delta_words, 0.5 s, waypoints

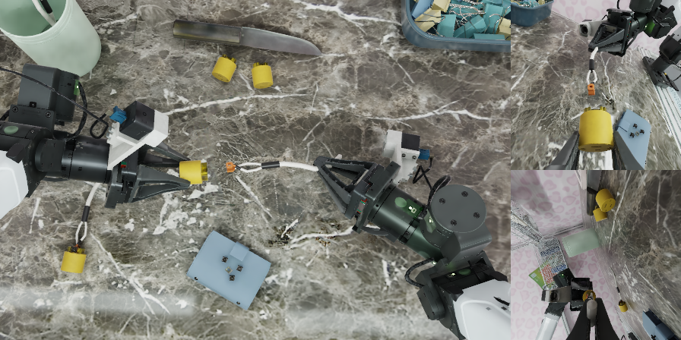R 107 659 113, -77 26 59, 2 92 -39, 5. L -84 648 101, 94 34 -9, 4 -37 -93, 31. Camera 768, 2 99 16, 100 -2 0

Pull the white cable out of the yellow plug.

R right 10 up 2 tipaway 1 close 5 L left 13 up 3 away 2 tipaway 0 close 31
